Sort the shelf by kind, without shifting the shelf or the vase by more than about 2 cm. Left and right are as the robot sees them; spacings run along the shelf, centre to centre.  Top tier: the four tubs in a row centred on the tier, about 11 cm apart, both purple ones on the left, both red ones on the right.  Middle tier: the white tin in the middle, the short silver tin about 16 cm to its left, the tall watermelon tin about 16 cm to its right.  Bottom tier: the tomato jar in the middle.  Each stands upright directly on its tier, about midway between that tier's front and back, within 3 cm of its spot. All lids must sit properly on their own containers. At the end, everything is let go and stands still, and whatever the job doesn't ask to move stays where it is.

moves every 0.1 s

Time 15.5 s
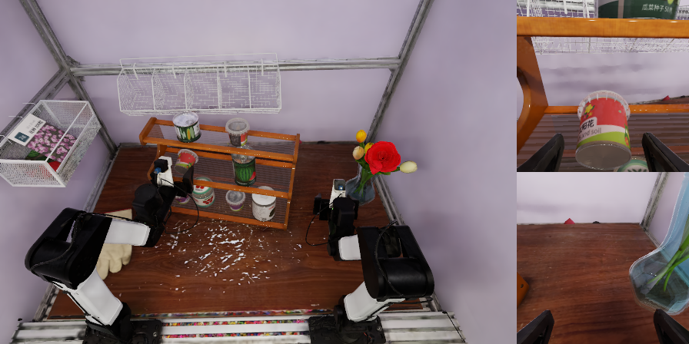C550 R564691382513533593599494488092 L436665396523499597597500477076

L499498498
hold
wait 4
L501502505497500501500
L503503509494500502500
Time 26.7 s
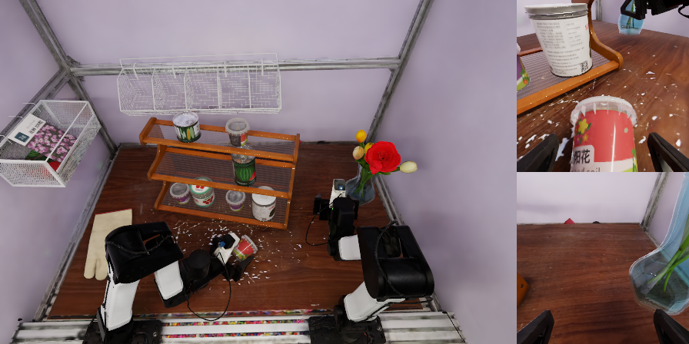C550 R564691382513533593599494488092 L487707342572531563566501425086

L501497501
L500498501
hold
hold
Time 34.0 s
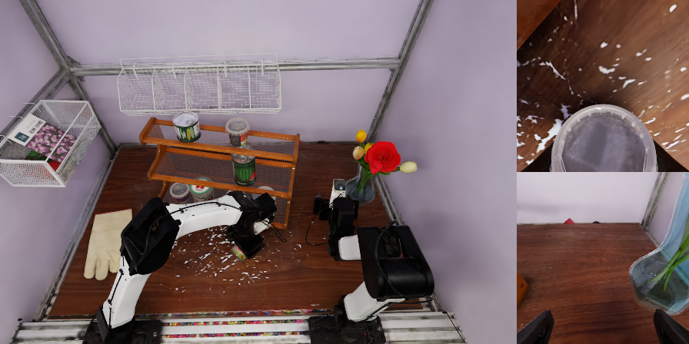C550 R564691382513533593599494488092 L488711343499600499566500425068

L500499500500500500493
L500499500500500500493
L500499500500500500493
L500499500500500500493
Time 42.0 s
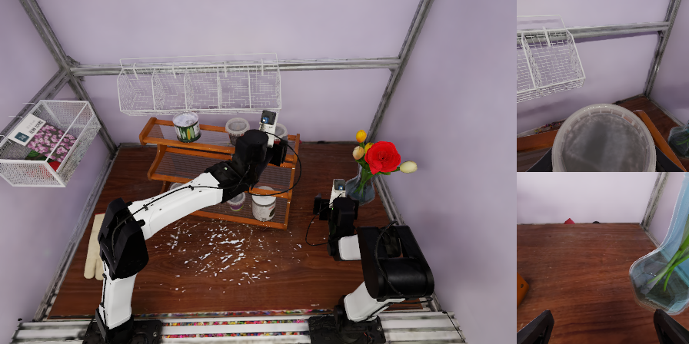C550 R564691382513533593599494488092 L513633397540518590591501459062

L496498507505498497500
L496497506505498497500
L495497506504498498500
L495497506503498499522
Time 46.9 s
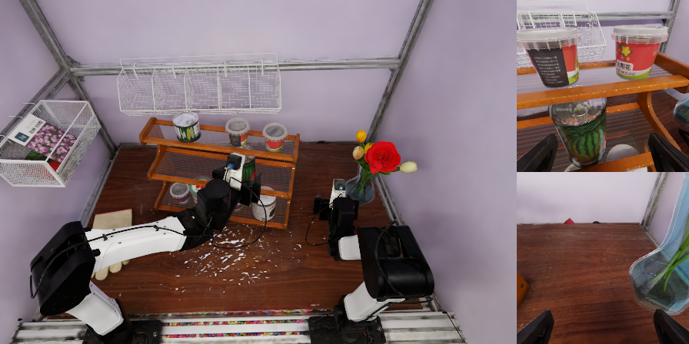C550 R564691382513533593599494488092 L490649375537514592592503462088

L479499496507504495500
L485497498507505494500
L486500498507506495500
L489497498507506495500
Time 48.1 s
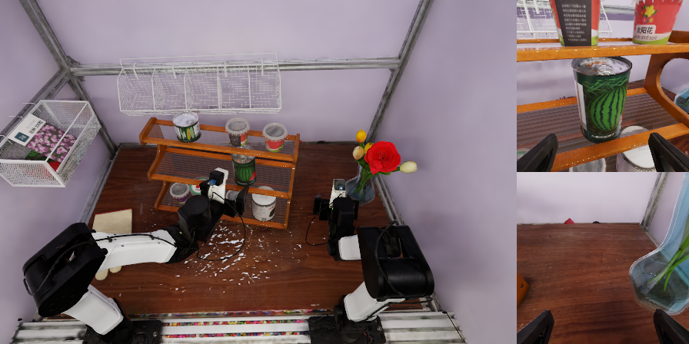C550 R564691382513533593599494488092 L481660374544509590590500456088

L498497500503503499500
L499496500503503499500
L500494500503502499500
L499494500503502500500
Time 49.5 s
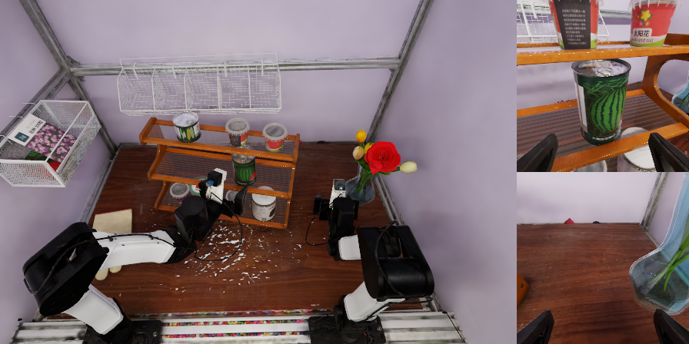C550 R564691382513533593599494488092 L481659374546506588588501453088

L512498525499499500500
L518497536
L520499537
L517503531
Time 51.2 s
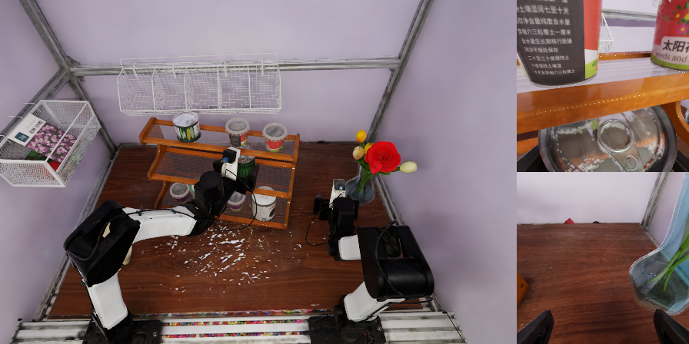C550 R564691382513533593599494488092 L489657393546505589589500454086

L503505503498499501493
L502504501499500501493
L501502500499500500493
L501500500500500500493
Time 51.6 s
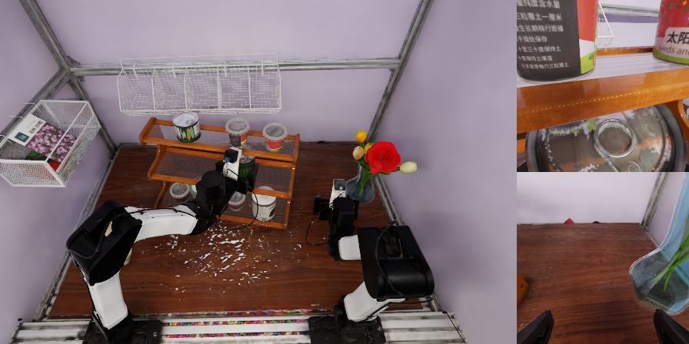C550 R564691382513533593599494488092 L490659394546507589589501454077

L500499500500500499493
L500499500500500499493
L500499500500500500493
L501499500500500500495
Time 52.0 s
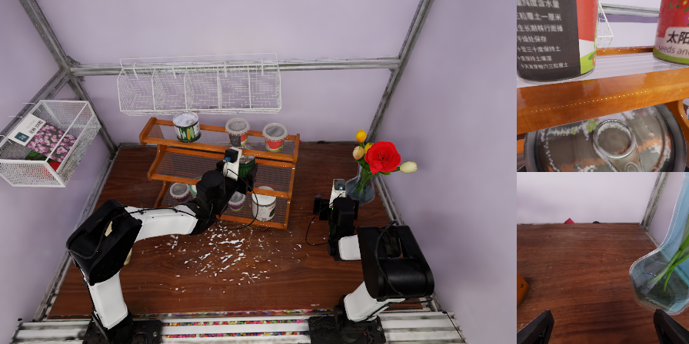C550 R564691382513533593599494488092 L490659394546507589589501454072

L501499500500500499495
L500496500500500499506
L500493500
L500493500
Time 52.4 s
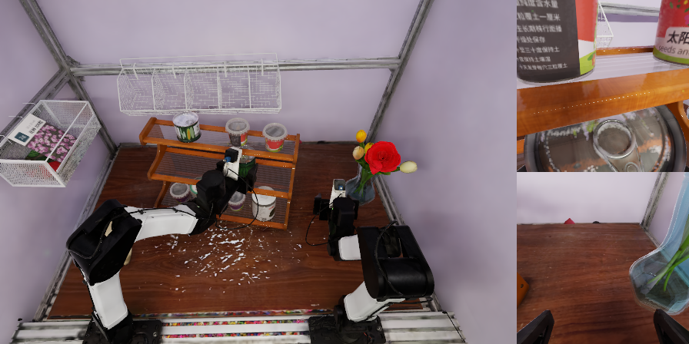C550 R564691382513533593599494488092 L490659394546508589589501454072

L500493500
L499493499
L499493499
L499493499
L499493499
L499493499
L500493499
L499493499
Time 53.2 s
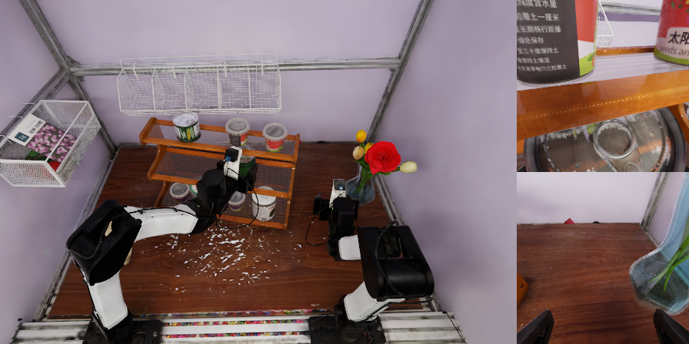C550 R564691382513533593599494488092 L490659394546508589589501454072

L499493499
L499494499
L499494499
L499494499
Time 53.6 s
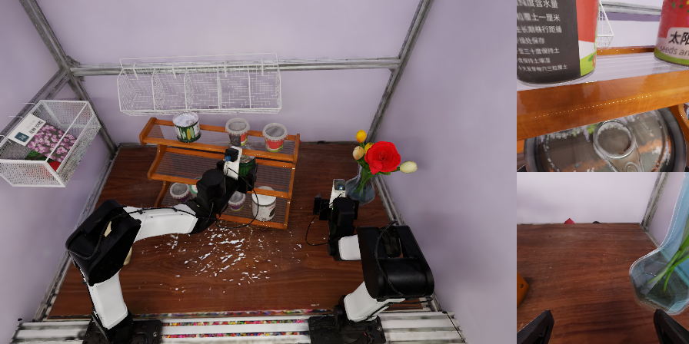C550 R564691382513533593599494488092 L490659394546509589589500454072

L500494499
L500494499
L500494500
L499494500
L499494500
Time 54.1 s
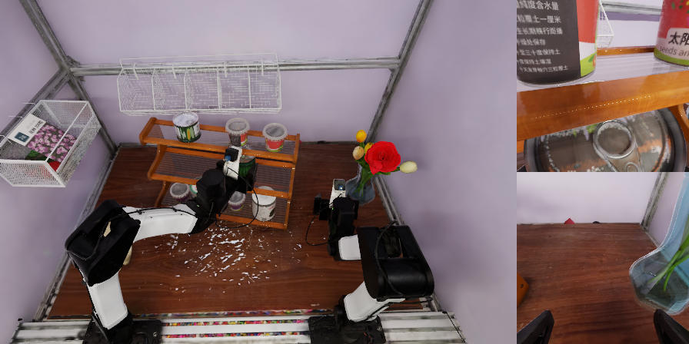C550 R564691382513533593599494488092 L490658394545509589589500454072

L500494500
L500496500
L500498500
hold
L501498500
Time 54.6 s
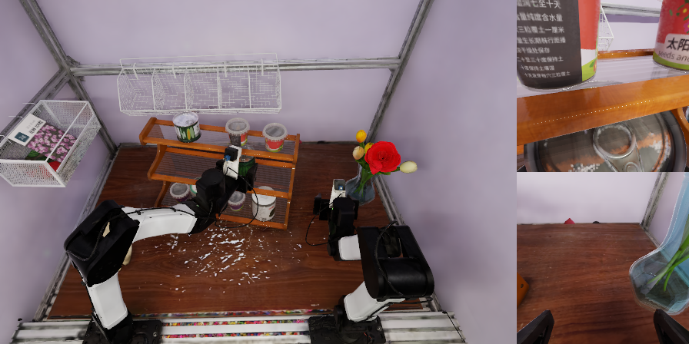C550 R564691382513533593599494488092 L490658394546508589589500454072

hold
hold
hold
hold
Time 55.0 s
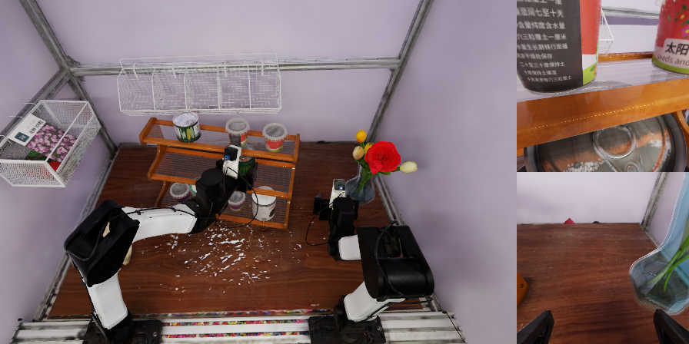C550 R564691382513533593599494488092 L490657394546507589589500454072

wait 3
L509501500
L518501499
L527501500
L535502500
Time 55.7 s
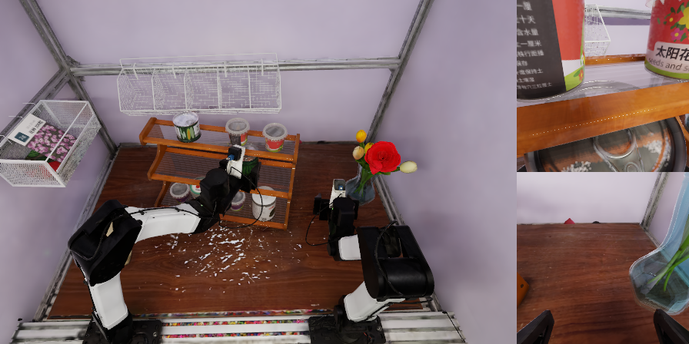C550 R564691382513533593599494488092 L494656393545507589589500455072

L527502500
L523503501500500500500
L520503503
L522502504
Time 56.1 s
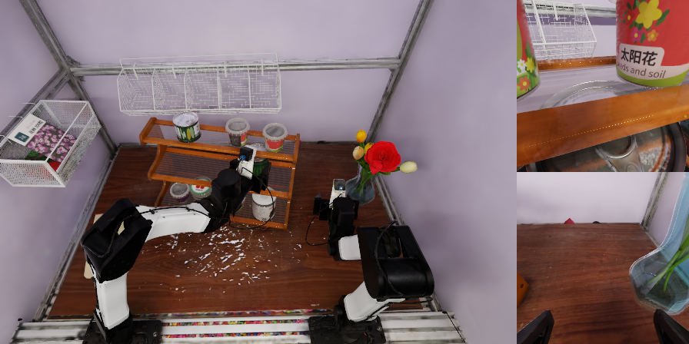C550 R564691382513533593599494488092 L501656393546507589589501454072

L518503502
L515503501
L513503502
L515503503
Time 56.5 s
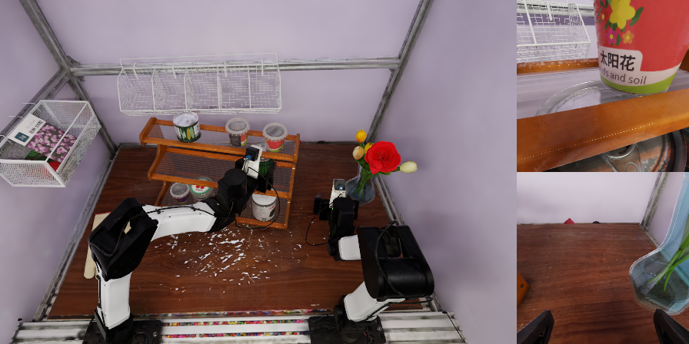C550 R564691382513533593599494488092 L505656393546507589589501454072

L515503502
L515503501
L511505501
L509506501
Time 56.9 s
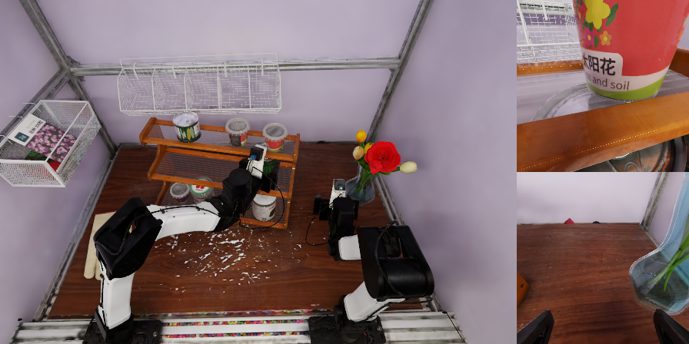C550 R564691382513533593599494488092 L507656393546507589589501454072

L507507501
L506508501
L506508501
L506508502
L506508502500501500514
L506508501500501500513
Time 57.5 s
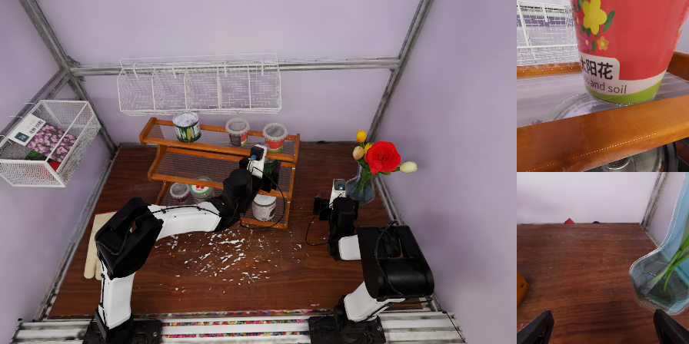C550 R564691382513533593599494488092 L508654393546504589589500454080

L505510501499501501509
L503519500496500504500
L501524501495500506500
L500520501496500505500
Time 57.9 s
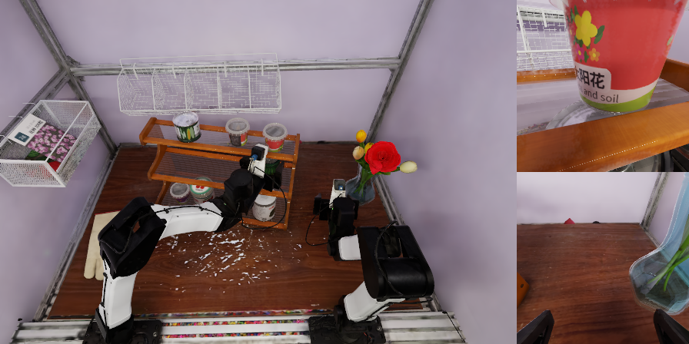C550 R564691382513533593599494488092 L509655394546503589589499454085

L499514500496500504500
L499509500497500503500
L499507500498500502500
L498504500
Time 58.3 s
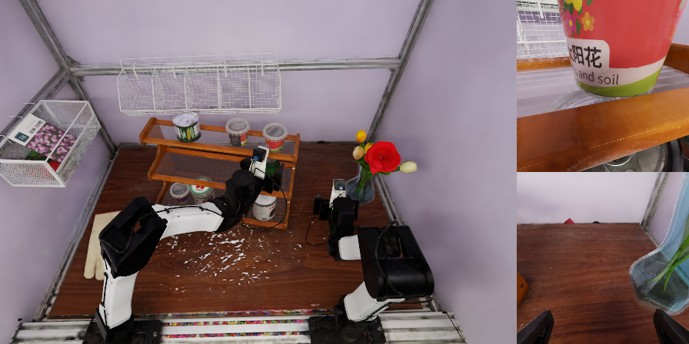C550 R564691382513533593599494488092 L509658394546506588589501454085

L499502500
hold
hold
hold
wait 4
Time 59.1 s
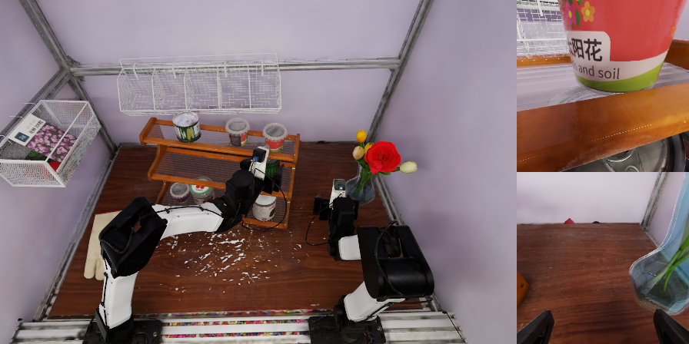C550 R564691382513533593599494488092 L509658393546507588589501454085

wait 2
L495499491
L490500482
L484501471501498499500
L481488463504497496500
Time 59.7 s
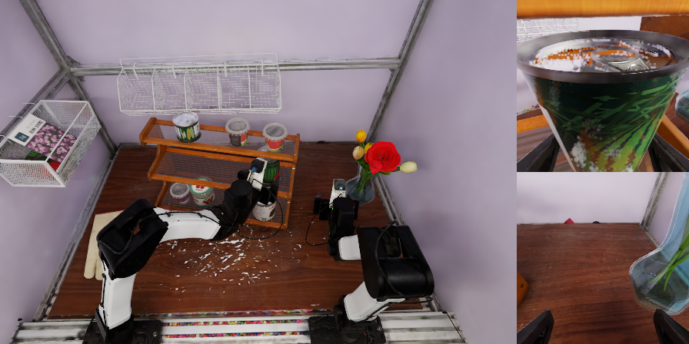C550 R564691382513533593599494488092 L506668387546515588588504453085

L485472473507497493500
L486472474508495492508
L487479473508493492508
L485490469506493494500
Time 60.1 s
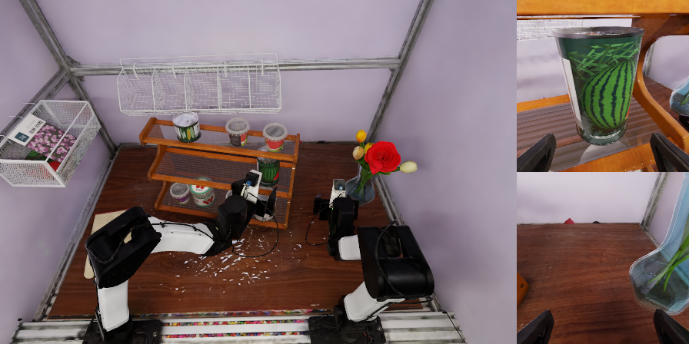C550 R564691382513533593599494488092 L503668379544511589590503456092

L487496467506493494500
L486496469506493493500
L487491478507493493500
L489498485506495493500
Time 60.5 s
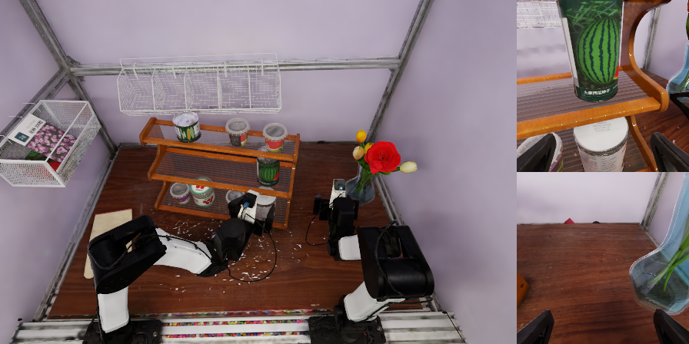C550 R564691382513533593599494488092 L500675367541510591591504459092

L490508490505496494500
L492513493503497496500
L495523495
L497519497502499497500
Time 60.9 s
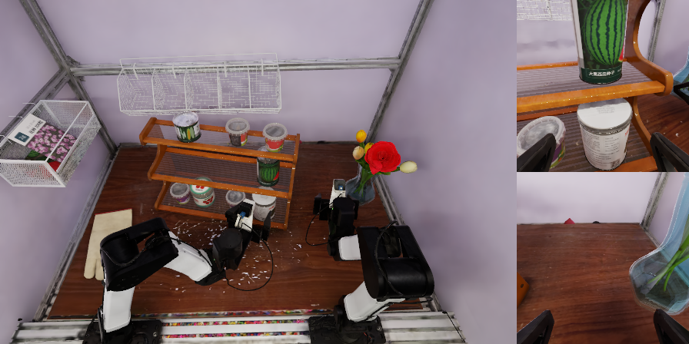C550 R564691382513533593599494488092 L498681365539508592592503461092

L497518498502500497500
L497517498
L499509498501500497500
L500505499501501497500
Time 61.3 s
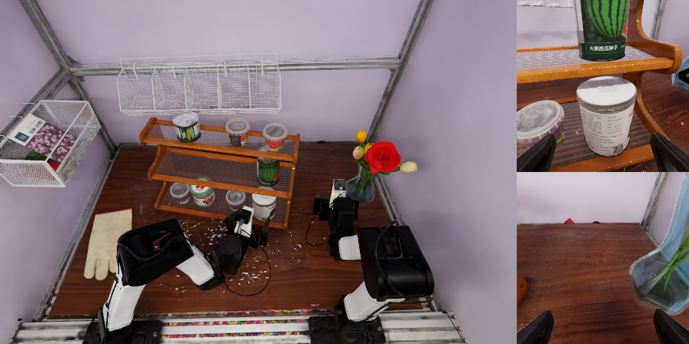C550 R564691382513533593599494488092 L497689364539509592592503461092

L500503499501501497500
L500505499
L500508499
L500507499
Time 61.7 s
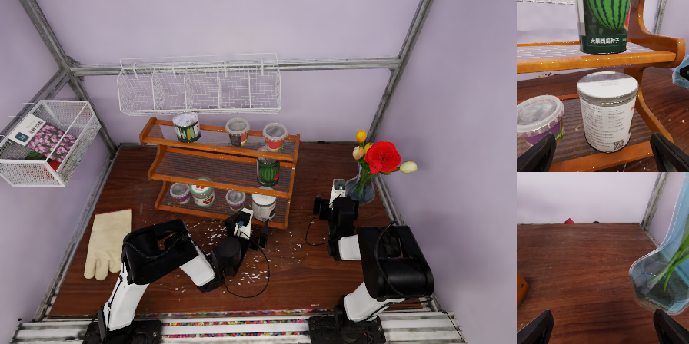C550 R564691382513533593599494488092 L496692364539508592592502461092

L500506499
L500505498
L500503499
hold
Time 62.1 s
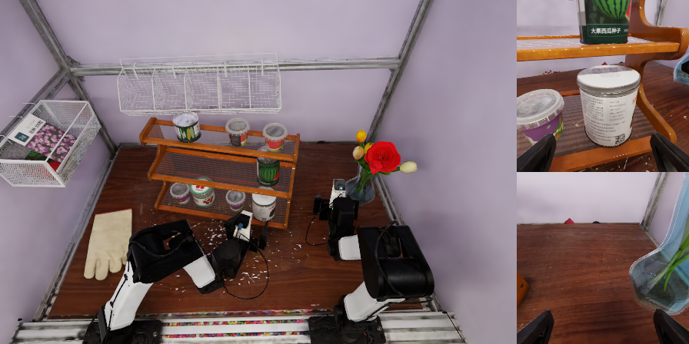C550 R564691382513533593599494488092 L496694363539508592592502461092

L501498500
L501497500
L501498500
hold
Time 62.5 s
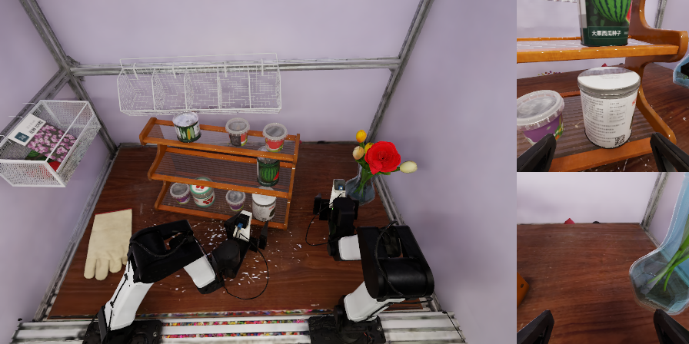C550 R564691382513533593599494488092 L496694364539507592592501461092

hold
hold
hold
L508500512
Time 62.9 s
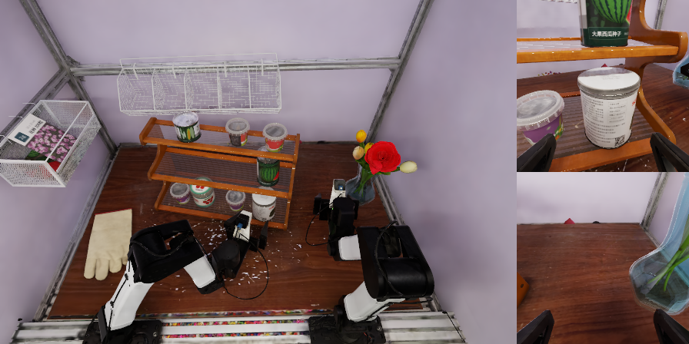C550 R564691382513533593599494488092 L496694364539507592592501461092

L515500523
L522500533
L520502536
L516505531
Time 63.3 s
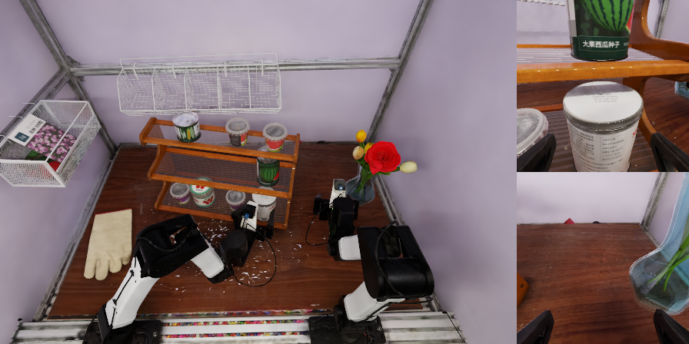C550 R564691382513533593599494488092 L502692373539504592592499461092

L513508525498501503500
L511508520498502503500
L510506518498501503500
L508505516499501503500
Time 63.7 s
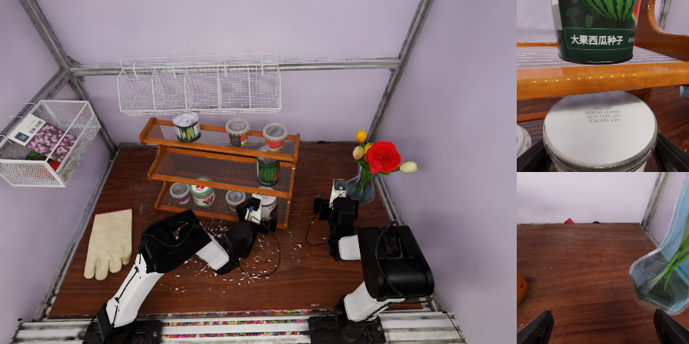C550 R564691382513533593599494488092 L505693379539505592592499461092

L506503511
L503504507
L501504505499500503500
L501502504
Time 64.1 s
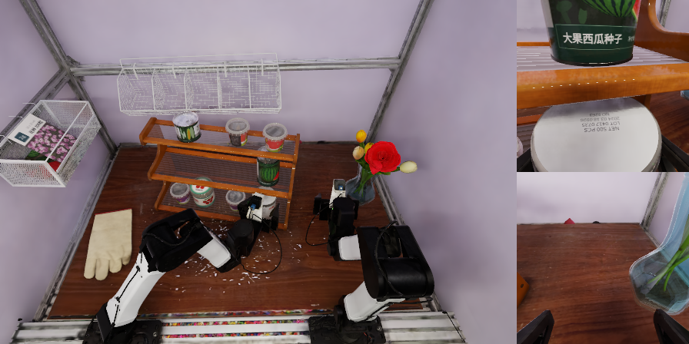C550 R564691382513533593599494488092 L506694380540505591592500460092

L501502504
L501501504499500502495
L500501504499500502495
L500501503499500501493
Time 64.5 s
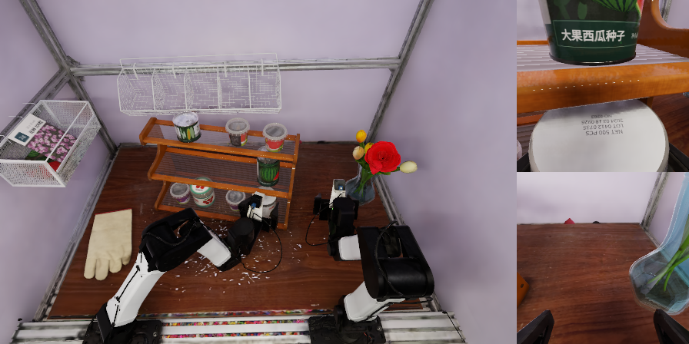C550 R564691382513533593599494488092 L506694381540506592592500460087

L501500501500500501493
L501498500500500500493
L501498499500500500493
L500499499500500500495
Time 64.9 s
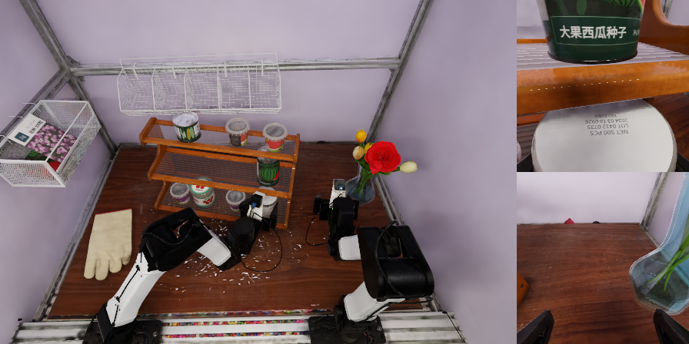C550 R564691382513533593599494488092 L506694381540507592592501460082

L500498499501500500495
L500492499501500500506
L500486499
L500486499
L500485499
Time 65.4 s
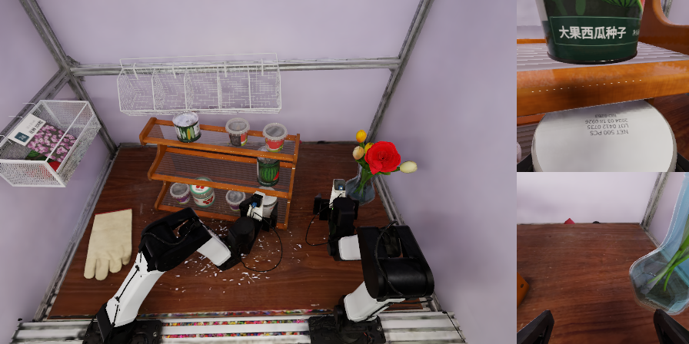C550 R564691382513533593599494488092 L506694381540508591592501460082

L500485499
L500486500
L499486500
L500486500
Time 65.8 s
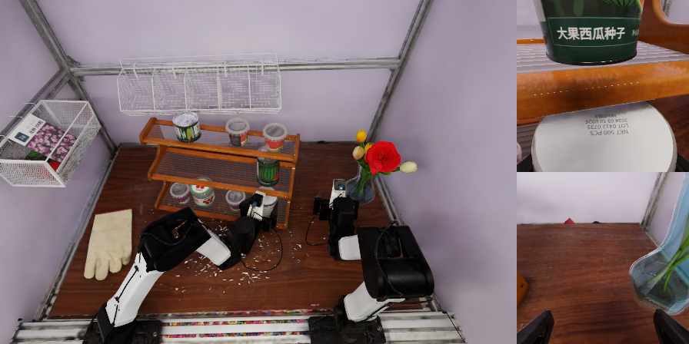C550 R564691382513533593599494488092 L506694381540508591592502460082

L500486499
L500486499502500497500
L499488500502500497500
L498491500501500497500
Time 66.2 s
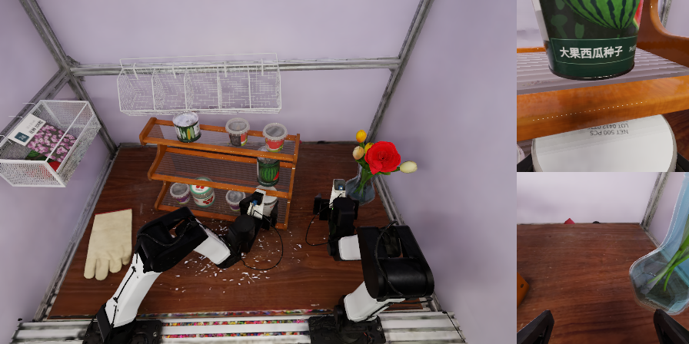C550 R564691382513533593599494488092 L506692381540508591592502460082

L499496500
L500498500
L500498500
L500498500
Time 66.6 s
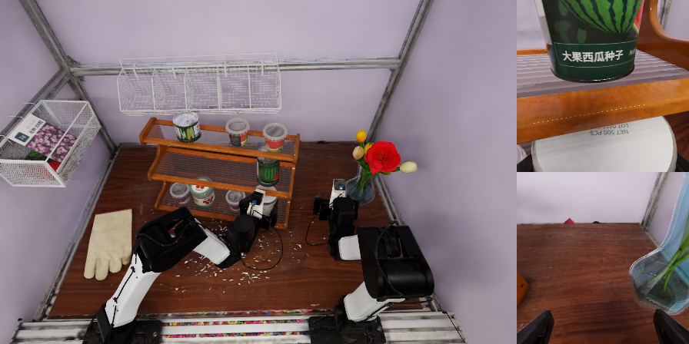C550 R564691382513533593599494488092 L506691381540508591592502460082

hold
hold
hold
hold
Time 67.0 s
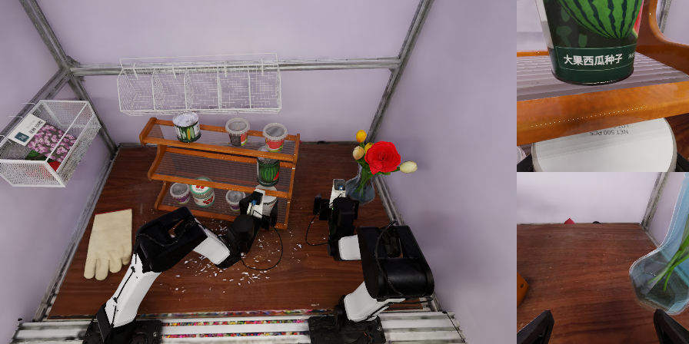C550 R564691382513533593599494488092 L506691381540507591592501460082

hold
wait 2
L495502488
L490503477
L484502467
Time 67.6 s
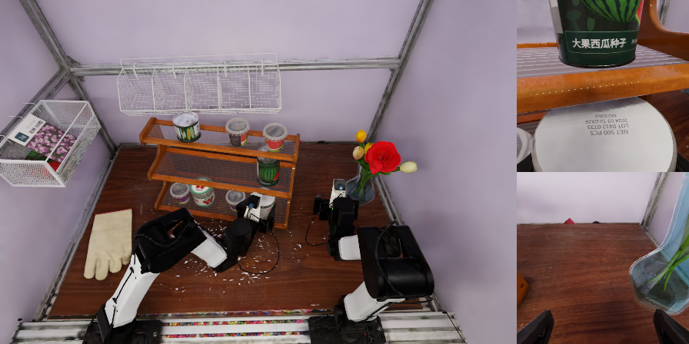C550 R564691382513533593599494488092 L504693379540508591591502459082

L485496461
L486491467503498497500
L483489469502497498500
L479487470502496498500
